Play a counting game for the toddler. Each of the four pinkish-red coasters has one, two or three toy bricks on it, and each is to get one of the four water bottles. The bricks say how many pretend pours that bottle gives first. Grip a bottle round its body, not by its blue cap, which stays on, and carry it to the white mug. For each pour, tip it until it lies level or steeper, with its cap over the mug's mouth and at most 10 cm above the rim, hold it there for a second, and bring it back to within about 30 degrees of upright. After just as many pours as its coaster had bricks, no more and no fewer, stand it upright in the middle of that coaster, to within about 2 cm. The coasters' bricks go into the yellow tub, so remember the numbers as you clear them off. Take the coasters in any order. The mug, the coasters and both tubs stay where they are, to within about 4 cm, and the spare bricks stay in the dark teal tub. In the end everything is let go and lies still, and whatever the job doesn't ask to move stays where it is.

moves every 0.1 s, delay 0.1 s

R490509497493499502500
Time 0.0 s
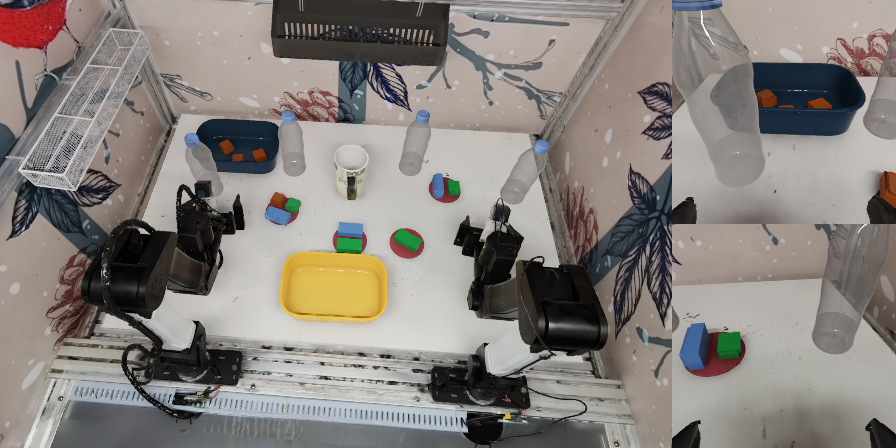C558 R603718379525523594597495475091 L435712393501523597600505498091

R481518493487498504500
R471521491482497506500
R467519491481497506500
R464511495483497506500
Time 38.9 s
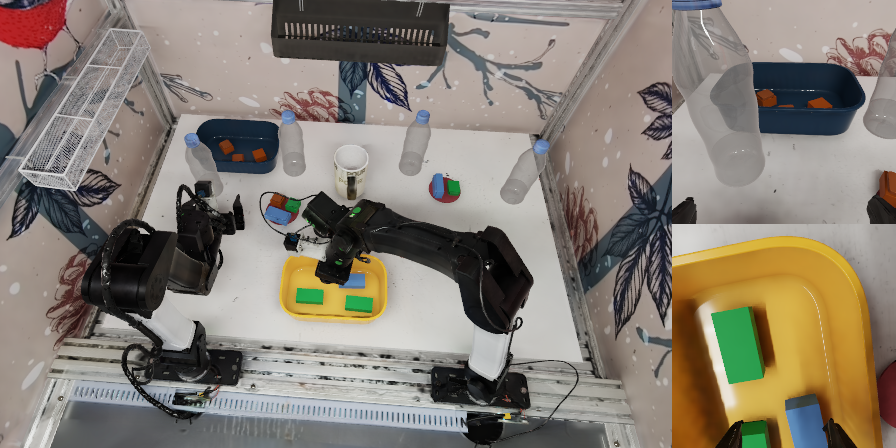C558 R506719351469595508526500596044 L435712393501523597600505498091

R532479521500519502500
R534482521500521502500
R530486517500518501500
R532485520500519502500
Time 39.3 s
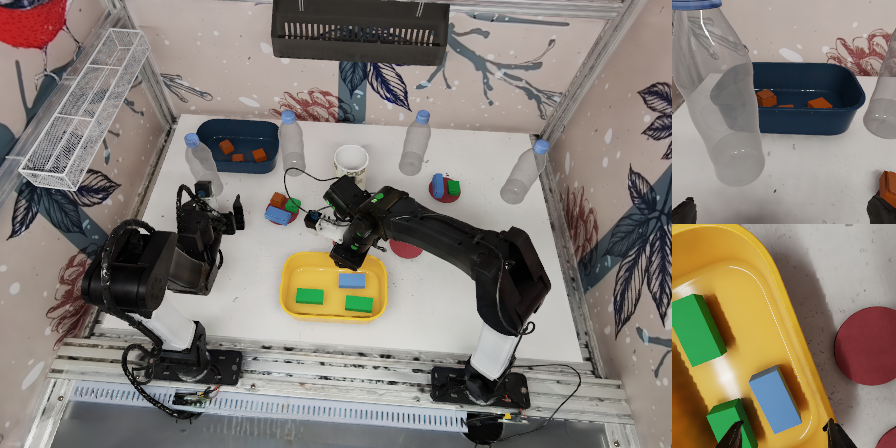C558 R517715358470594515545500589044 L435712393501523597600505498091

R532485522500521502500
R527487518500518502500
R530487520500519502500
R532488522500520503500
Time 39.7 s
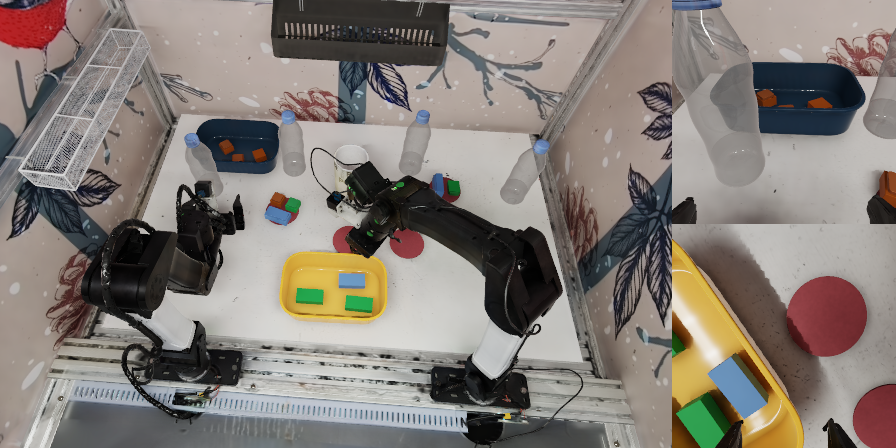C558 R526713365472594520560501580044 L435712393501523597600505498091

R527488518500517503500
R529488520501519503500
R530488522501520503500
R525488518501517503500
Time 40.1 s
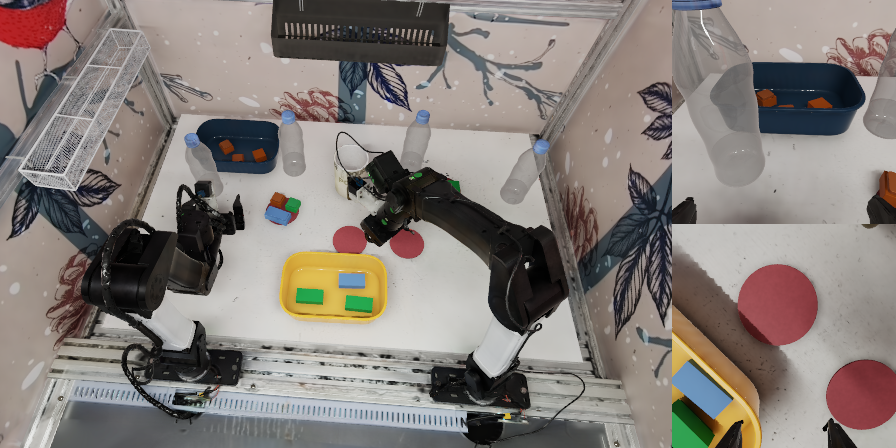C558 R535713370475594524574503567044 L435712393501523597600505498091

R528487523502519503500
R529487526502520503500
R524487524502518503500
R526487528503519503500
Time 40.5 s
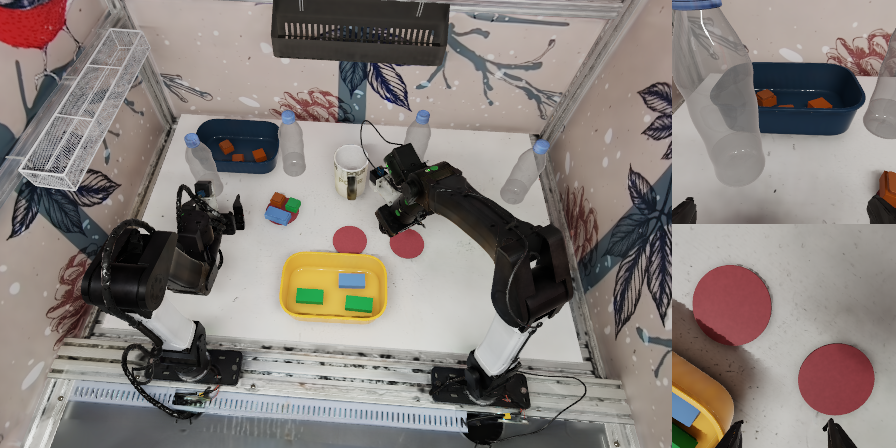C558 R545713375479594528585504552044 L435712393501523597600505498091

R527489531502520503500
R524492528502518503500
R527494531501519503500
R528494532501520502500
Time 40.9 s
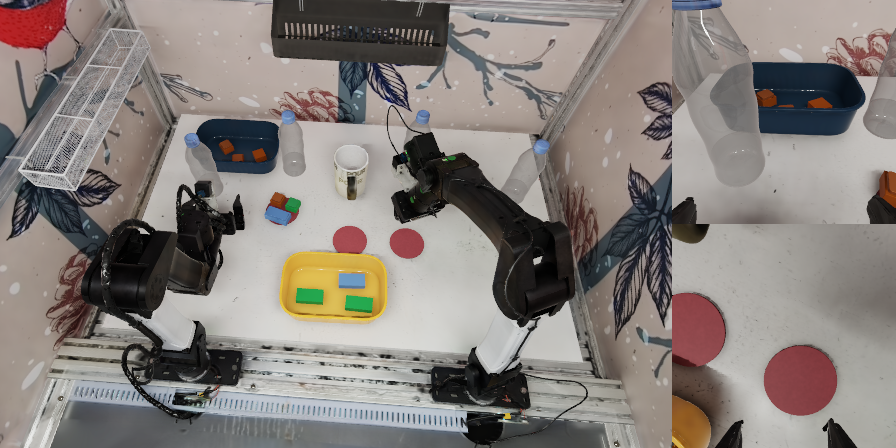C558 R554713381483593531593505536044 L435712393501523597600505498091

R525492532502518502500
R528494532501519502500
R529495531500519501500
R530496531500518501500
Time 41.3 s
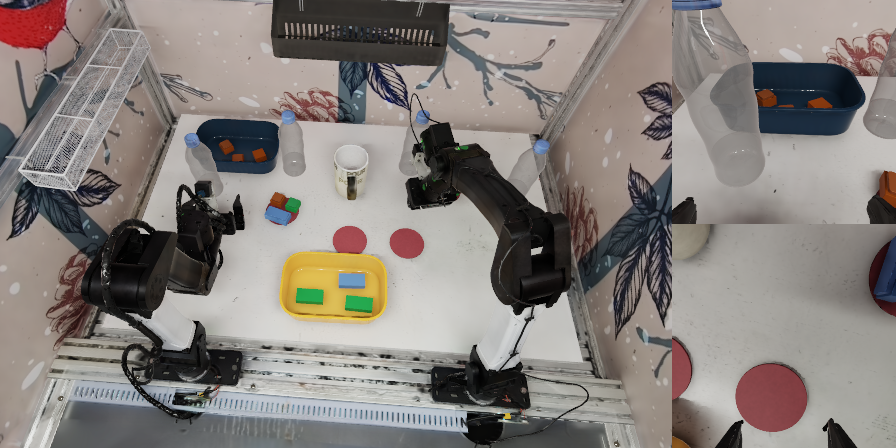C558 R563713390487593534598507518044 L435712393501523597600505498091

R530498532500518500500
R529500533500517500500
R529502536500517500500
R521500526500513500500
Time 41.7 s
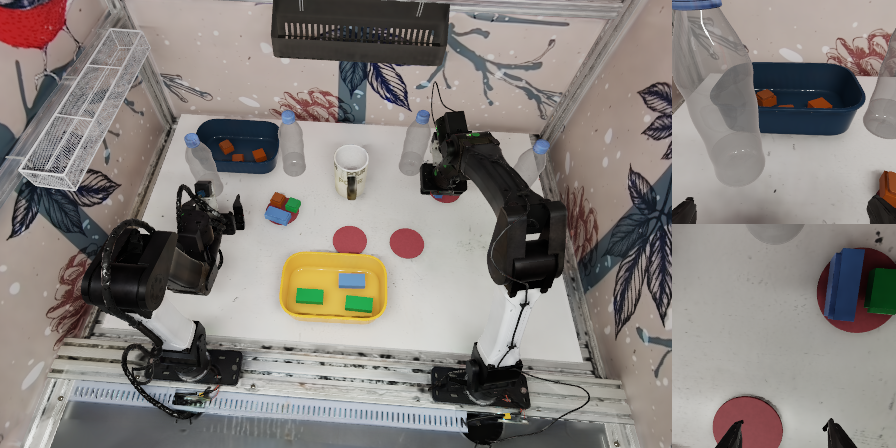C558 R572715400493593535600507502044 L435712393501523597600505498091

R519503525499511498500
R517505527498509497500
R517506531498509496500
R516508525498508496500
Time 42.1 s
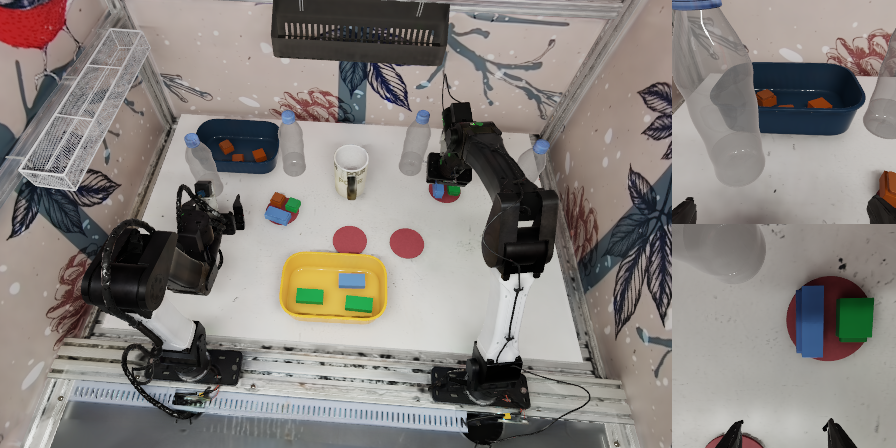C558 R576718409497594535600505493044 L435712393501523597600505498091

R516508517498507497500
R512506513499505497500
R509504513500504498500
R507503512500503498500
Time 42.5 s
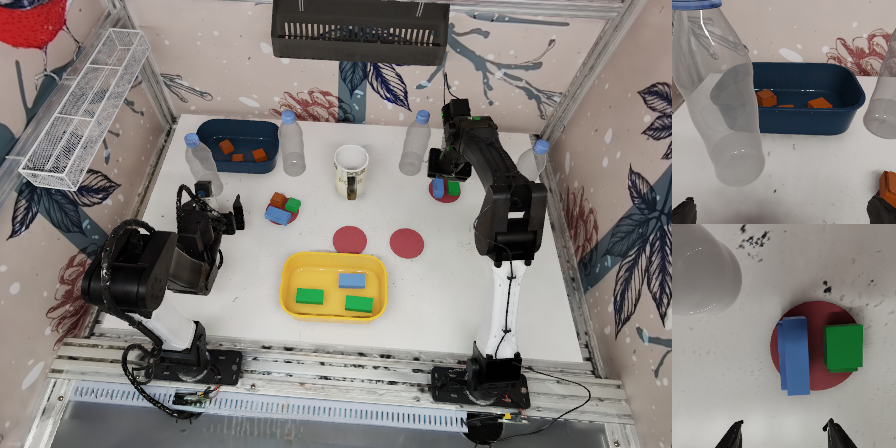C558 R579722413501595533599502489044 L435712393501523597600505498091

R507502510500503498500
R507501509500503499500
R507501508500503499500
R507501509500503499500
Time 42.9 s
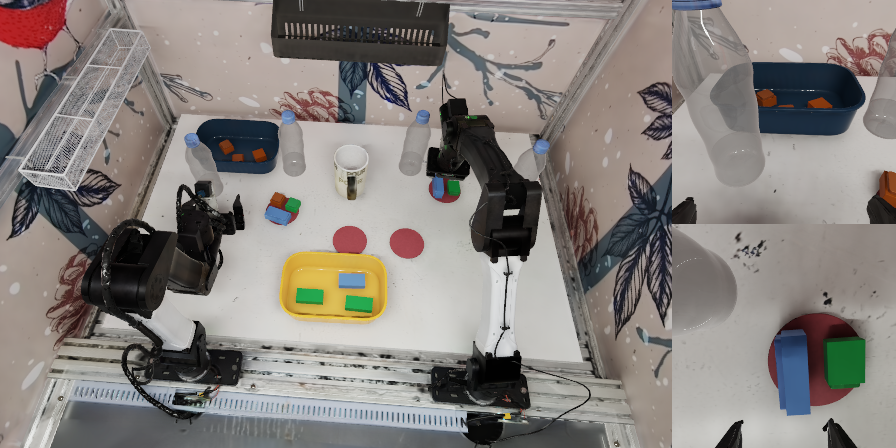C558 R580724416502595532599502488044 L435712393501523597600505498091

R507501508500503499500
R507499506500503499500
R506497503500503499500
R506495503501503499500
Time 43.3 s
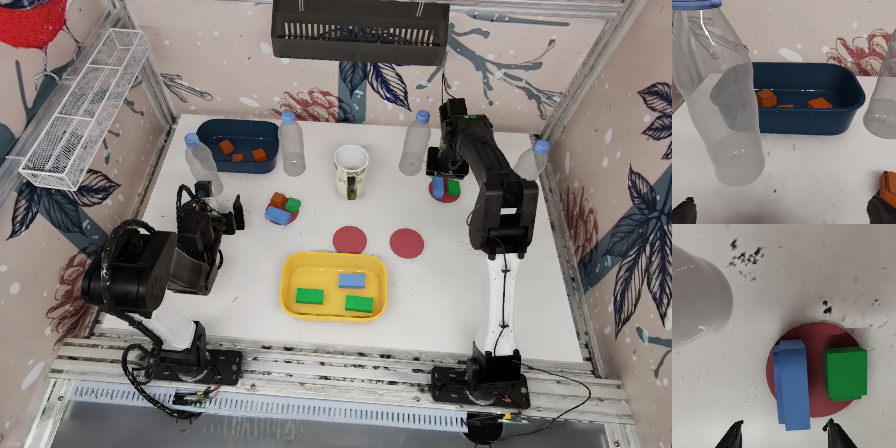C558 R580725417503595531599501488044 L435712393501523597600505498091

R506495503501503499500
R506495503
R505495503
R505496502
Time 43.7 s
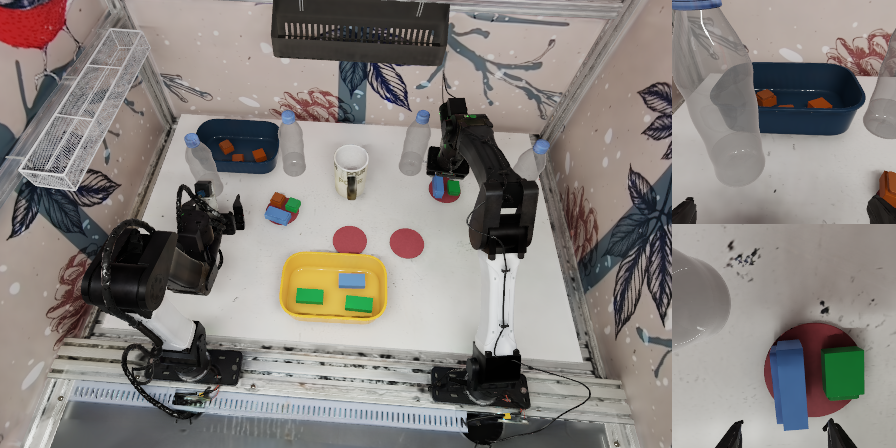C558 R581725417503595532599501487044 L435712393501523597600505498091

R503499501
hold
hold
hold
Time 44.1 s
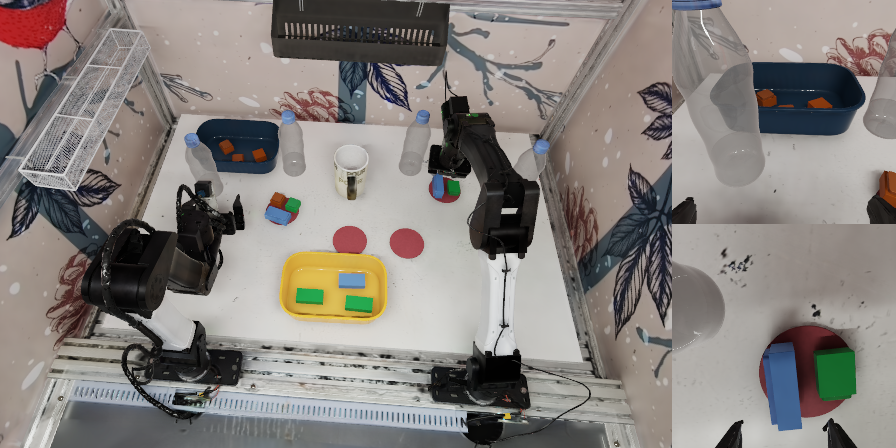C558 R582724418505595532599500485044 L435712393501523597600505498091

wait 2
R501508503501501500500
R503517506502501501500
R503517506
R502523503
R500523502
R498522502500499500500
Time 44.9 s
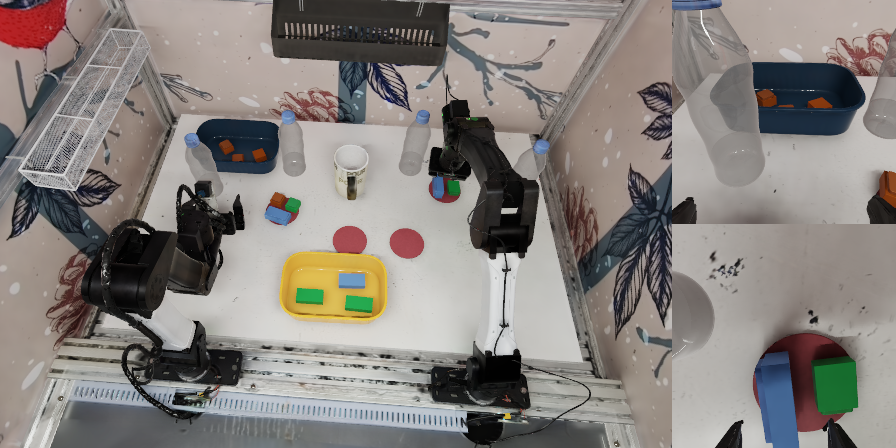C558 R583729418505594533599501484044 L435712393501523597600505498091

R497519503
R497517502
R497516501
R497516500
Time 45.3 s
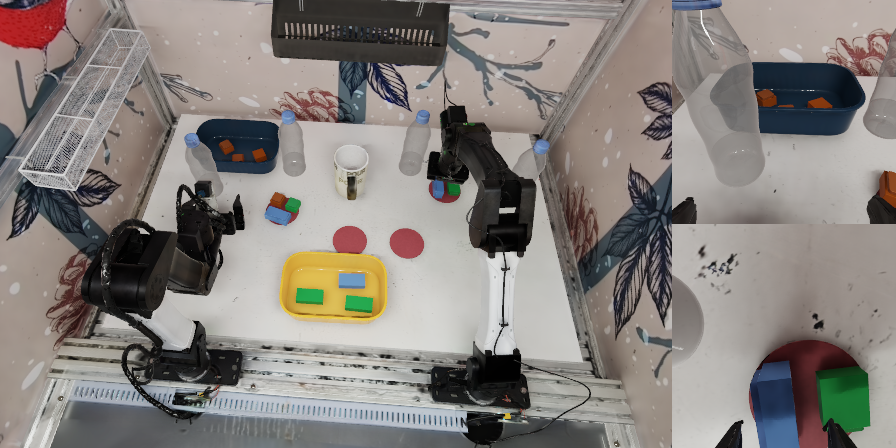C558 R583733419505594533599500484044 L435712393501523597600505498091

R497516500
R498516500499499500500
R498513499
R498510499
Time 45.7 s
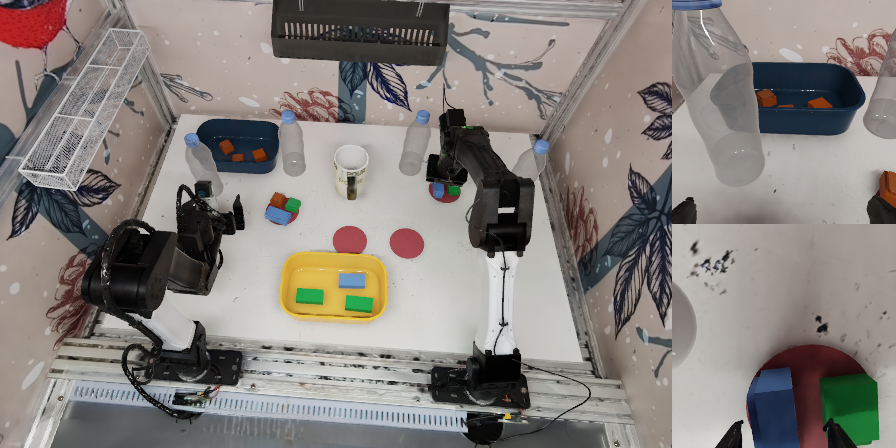C558 R583736419505595532599500484044 L435712393501523597600505498091

R498505500
R498503500
R498503500
R498504500
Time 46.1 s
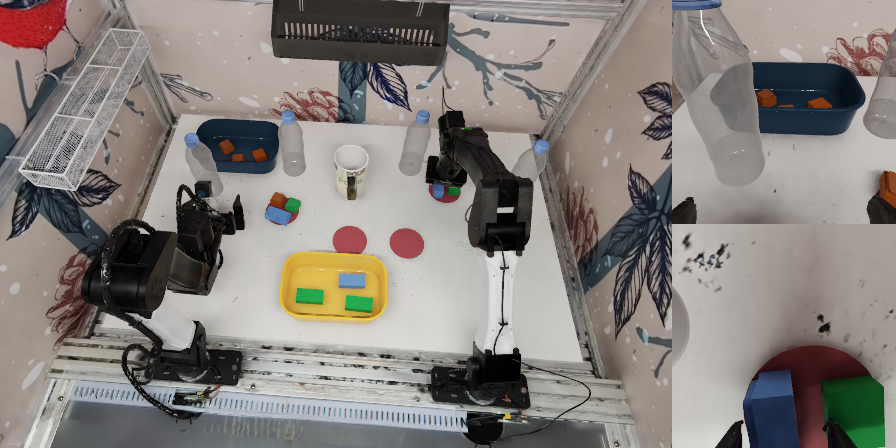C558 R583737419505595532599500484044 L435712393501523597600505498091

R499503499
R499503498
R499501499
R499500499
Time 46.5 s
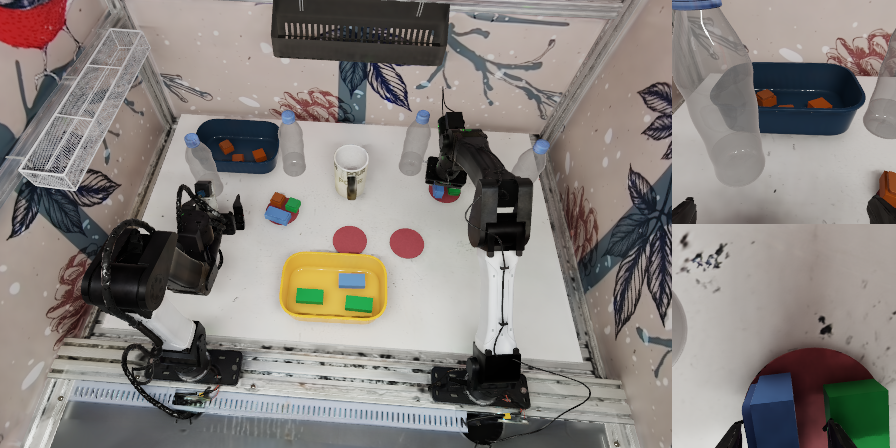C558 R583738419505595532599500484044 L435712393501523597600505498091

hold
hold
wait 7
R499499500500499500460
R499499500500500500460
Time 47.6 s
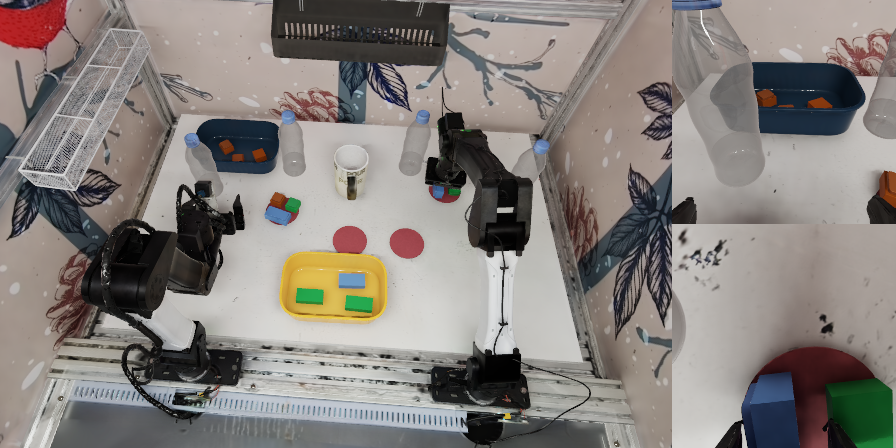C558 R582738419505595532599500484023 L435712393501523597600505498091

R499499500500500500477
R500499500500500500478
R500499500500500500478
R500499500500500500478
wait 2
R501482498
R501464495498500500490
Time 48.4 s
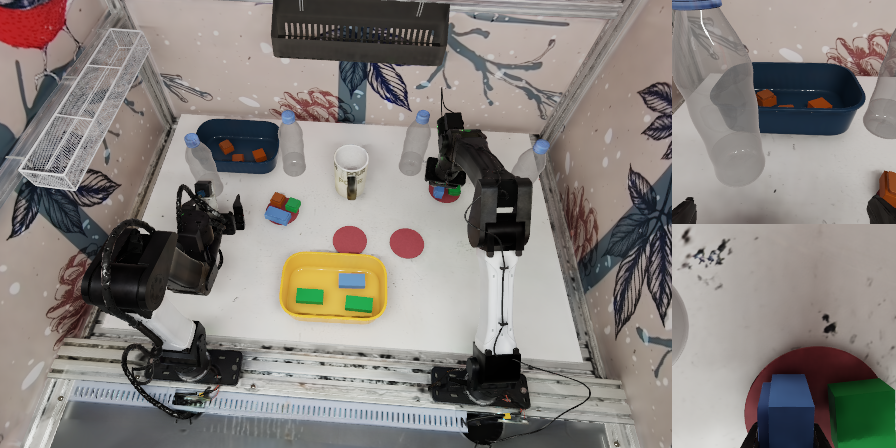C558 R582738419505595531599500485023 L435712393501523597600505498091

R497445492501503502490
R494430490505506504490
R490442474504509505490
R486450466503512506490
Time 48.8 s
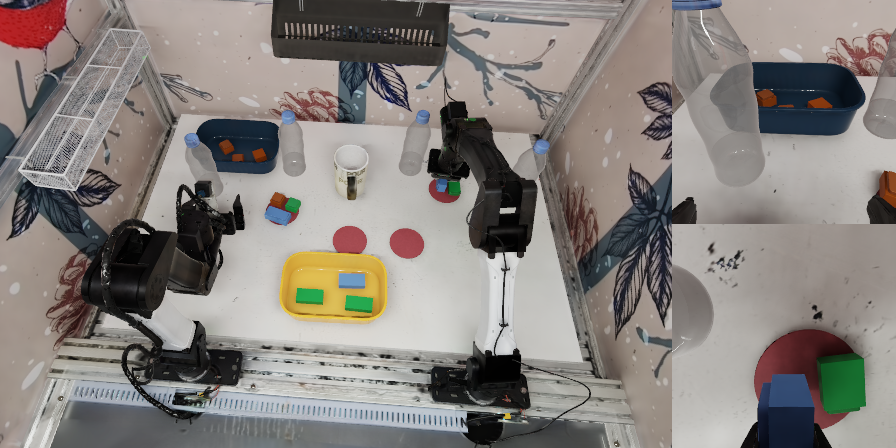C558 R581724416505594533598501482023 L435712393501523597600505498091

R484463459502513506490
R489478471501511505490
R487485472500510504490
R485487472501509503490
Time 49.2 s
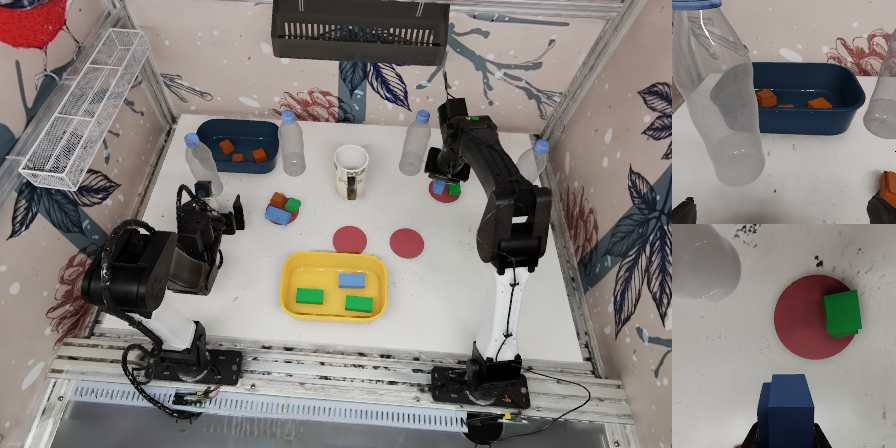C558 R575716405503595532596506474023 L435712393501523597600505498091

R481485464500509503490
R484482475503507502490
R484481478504507501490
R485485474503507500490
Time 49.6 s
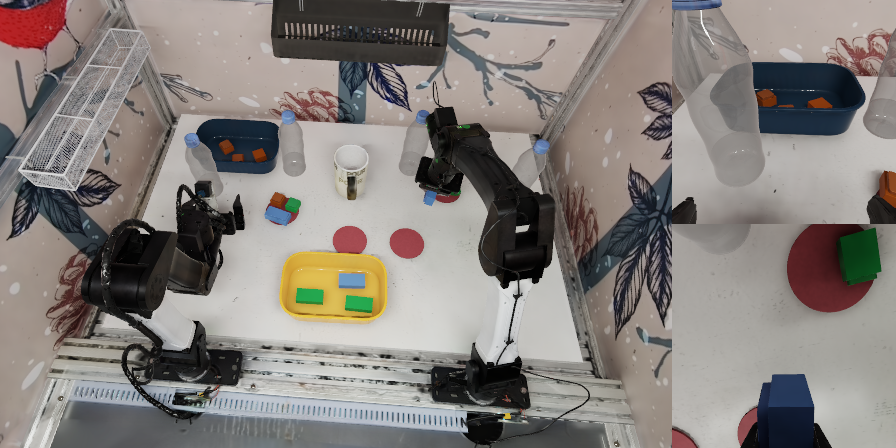C558 R567713395502595530595508471023 L435712393501523597600505498091

R482488467501506500490
R485488476502505500490
R485487476503504499490
R485489473502504498490
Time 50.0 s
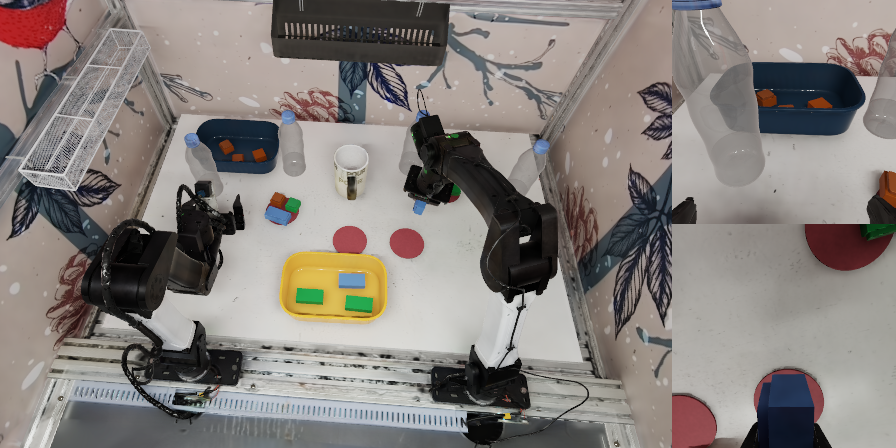C558 R560711386502595530595508470023 L435712393501523597600505498091

R482491466501503498490
R486491475501503499490
R487491474501503498490
R486493472501503498490
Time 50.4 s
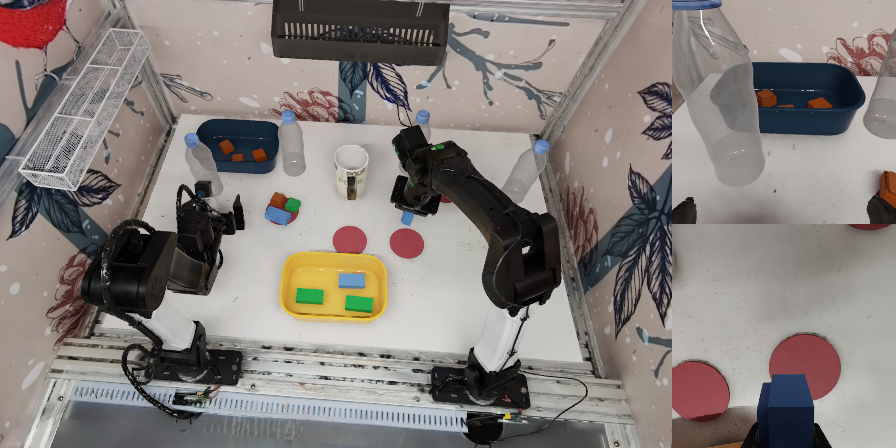C558 R552710378501595530596508472023 L435712393501523597600505498091

R483494465501502497490
R486494472
R487493474502501498490
R487495474502501497490
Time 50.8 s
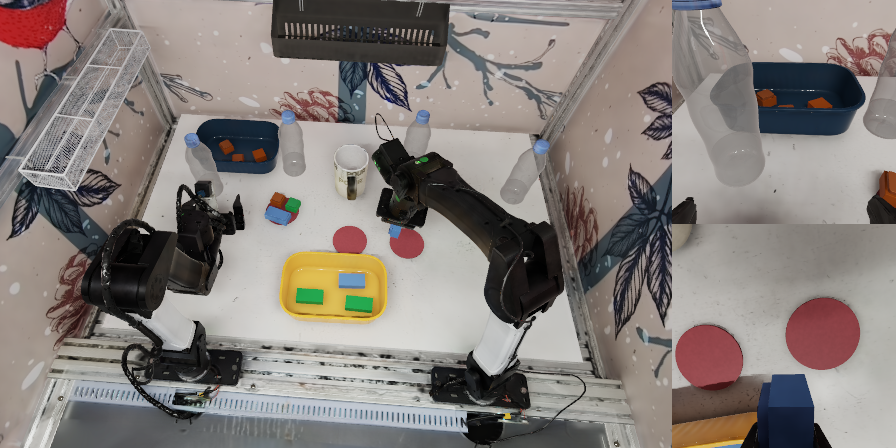C558 R543709369501595530597507476023 L435712393501523597600505498091

R484497469502500497490
R487496475502500497490
R488498476502500498490
R487499476502500497490
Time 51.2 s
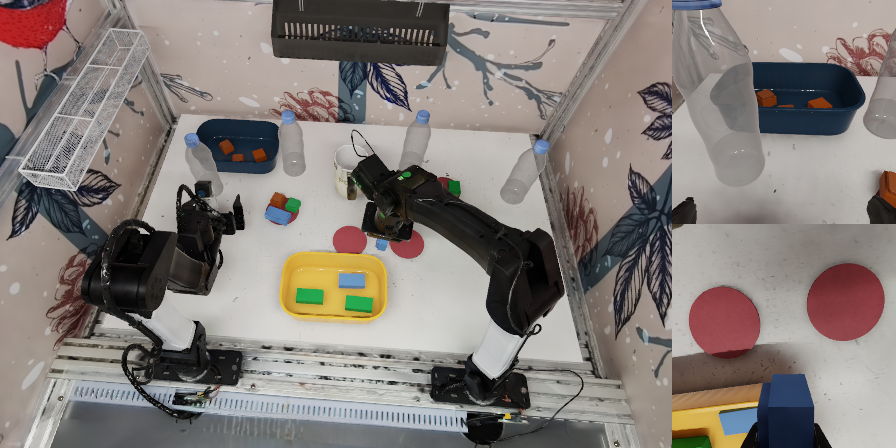C558 R535709361500595530598506482023 L435712393501523597600505498091

R483500471503499497490
R485499476503500498490
R487501478503500498490
R486502479503501499490
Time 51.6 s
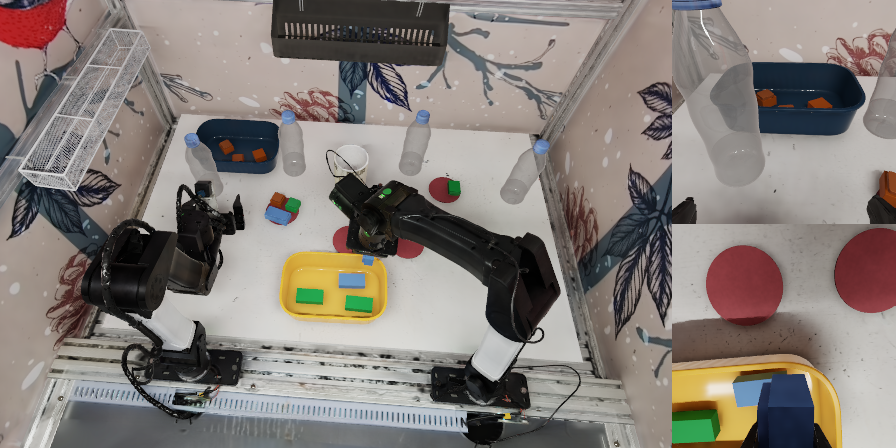C558 R527710352500595530599504488023 L435712393501523597600505498091

R481505476504500499490
R484504480504500499490
R485510483504500499490
R485516485503501499490
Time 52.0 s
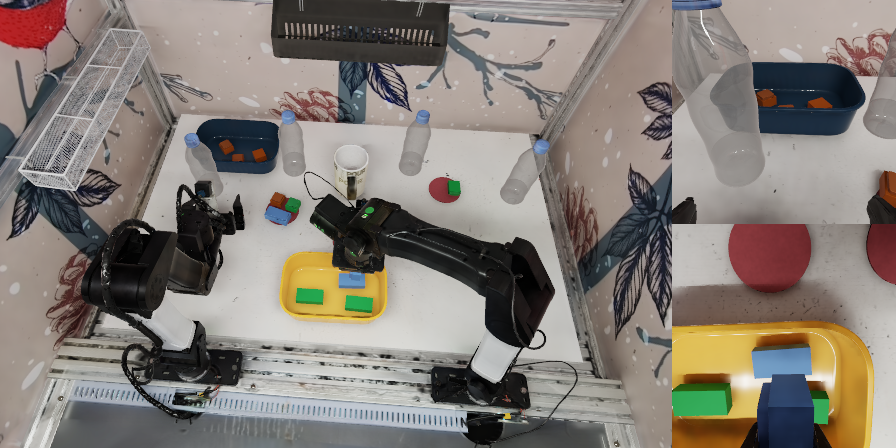C558 R520712344498595531600504493023 L435712393501523597600505498091

R482523482503500498490
R484520486503501498490
R487527489503501498490
R490530493503503498490
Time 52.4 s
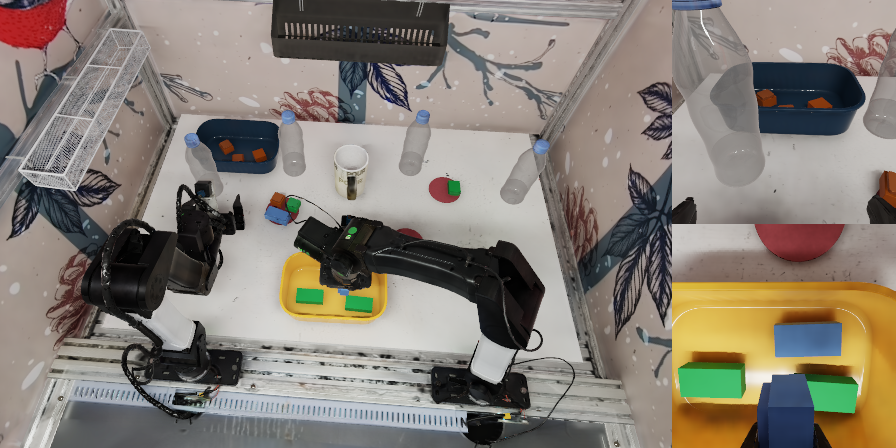C558 R513717337497595531600504498023 L435712393501523597600505498091

R491532493503502498490
R490529493502502498490
R495525498503503498490
R500521503503503498490
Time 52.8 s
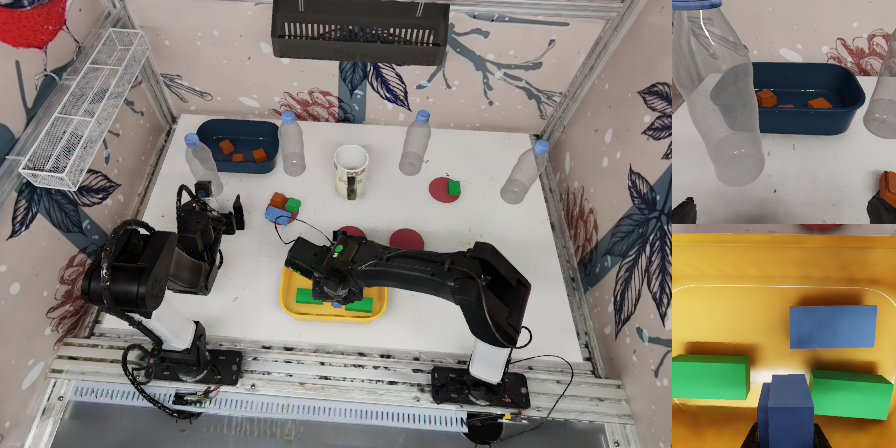C558 R510725333498595531600503499023 L435712393501523597600505498091

R504520504503503498490
R505518504503503498490
R504516504502503498490
R504515504502503497490
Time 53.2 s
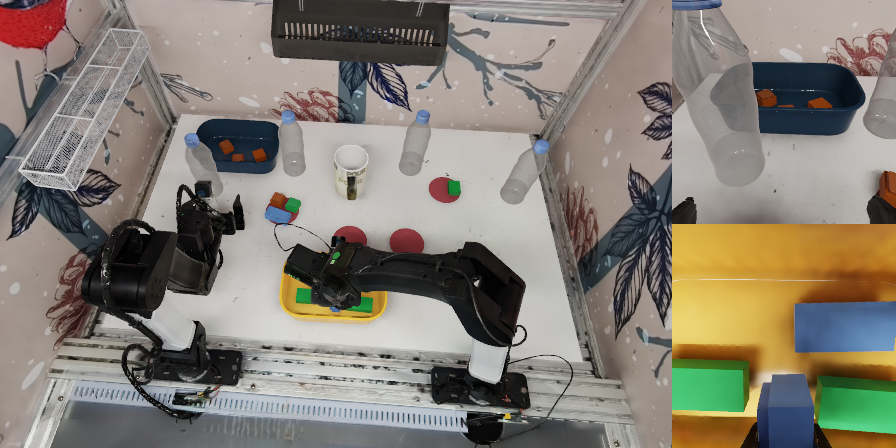C558 R510729333498595531600503499023 L435712393501523597600505498091

R504515504502503497490
R506516503502503497490
R507514503502503497490
R506510503502503497490
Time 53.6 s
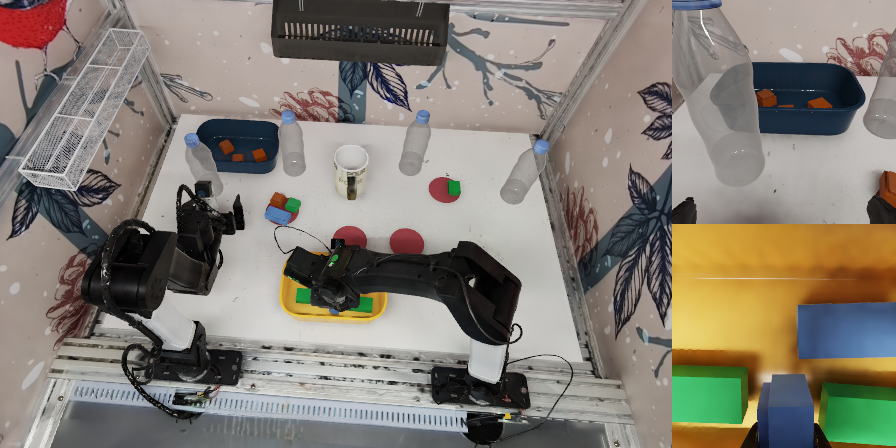C558 R510732333498595531600503498023 L435712393501523597600505498091

R505508503502503497490
R505507503502502497490
R506506503502502497490
R506506503502502497490
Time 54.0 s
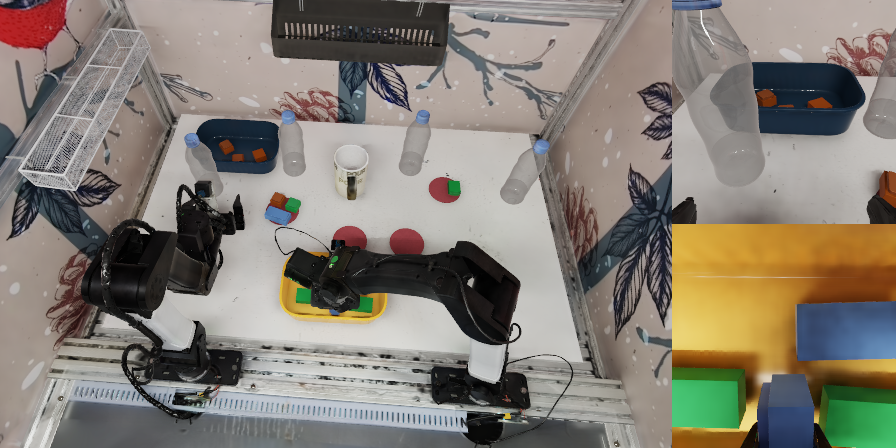C558 R510733333498595531600503498023 L435712393501523597600505498091

R505506503502502497490
R504504502501502498490
R502502501
hold
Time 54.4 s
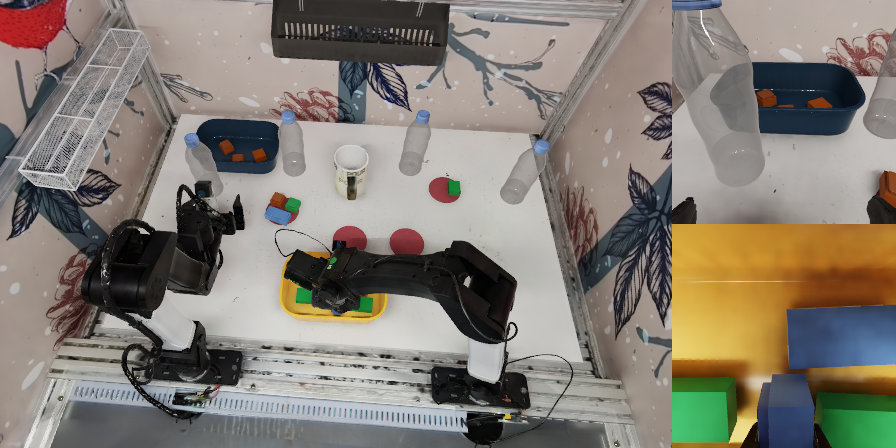C558 R511734334501595532600500496023 L435712393501523597600505498091

hold
hold
hold
R500499500500499500533
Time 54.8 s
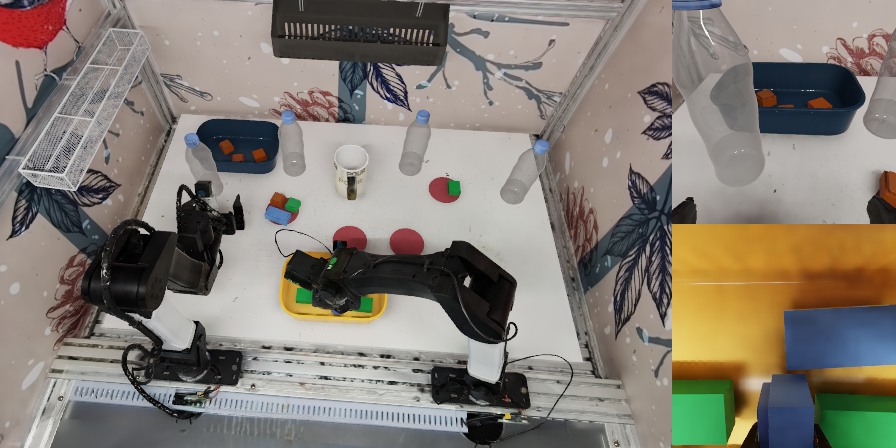C558 R511734334501595532600500496023 L435712393501523597600505498091

R500499500500500500533
R500499500500500500526
hold
hold
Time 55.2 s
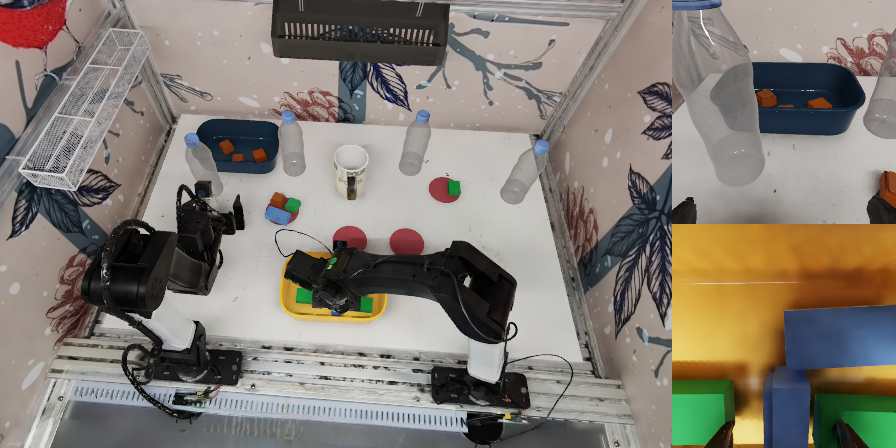C558 R511734334501595532600500496054 L435712393501523597600505498091

hold
R502486499
R504472499500500498500
R507456502499500499500
R508441507
R517446518499501501500
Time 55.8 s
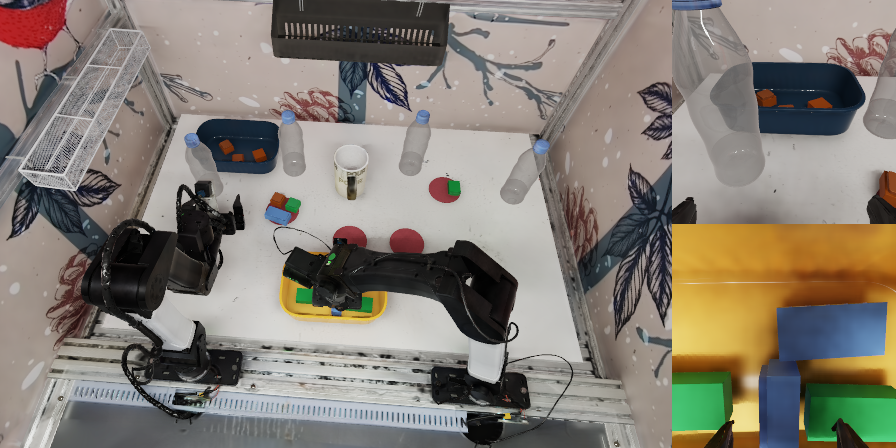C558 R511727334503595532600499496054 L435712393501523597600505498091

R526459526498501500500
R530473528497501499500
R530481527496500500500
R526480527497498502500
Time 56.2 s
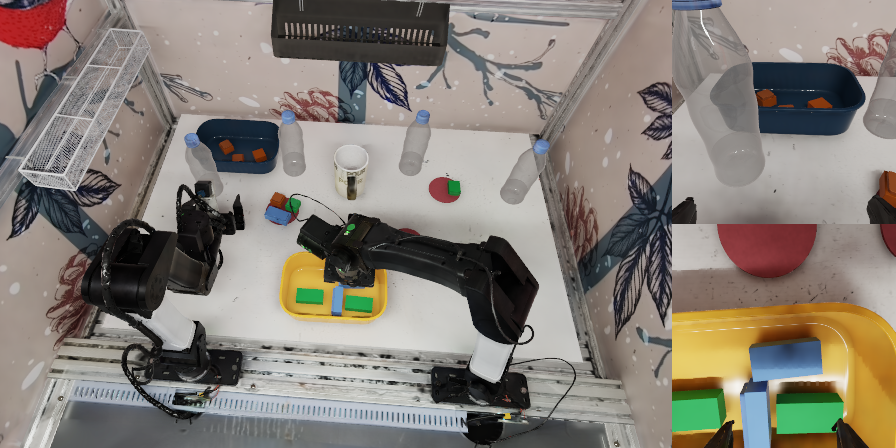C558 R521719344506595531599497489054 L435712393501523597600505498091

R523479529498498504500
R523480531498498504500
R522482531499498504500
R522483531499498505500
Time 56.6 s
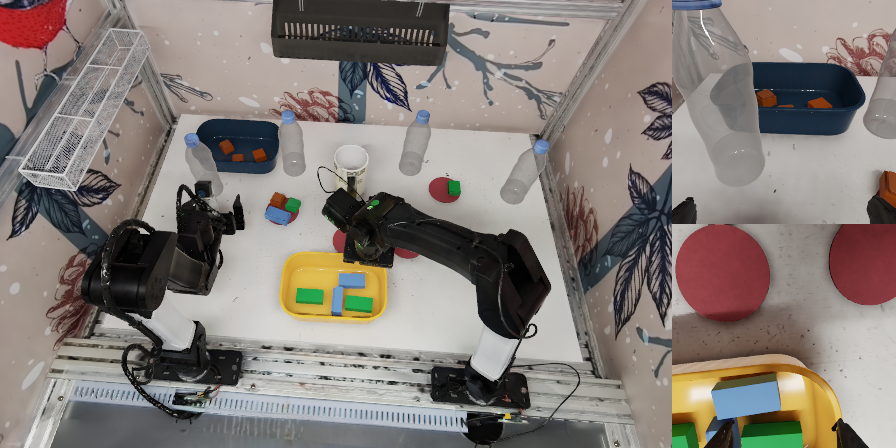C558 R532716353508596529599496486054 L435712393501523597600505498091

R523486531499498505500
R522486533500498505500
R521487534500497505500
R510489523500496505500
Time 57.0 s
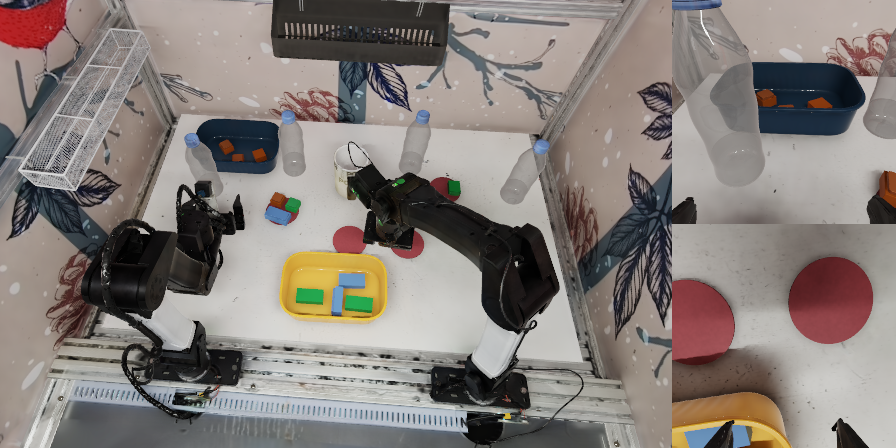C558 R542714363508596528598497482054 L435712393501523597600505498091

R511493523499496504500
R514497525499496503500
R519498532499497503500
R524499536500497504500
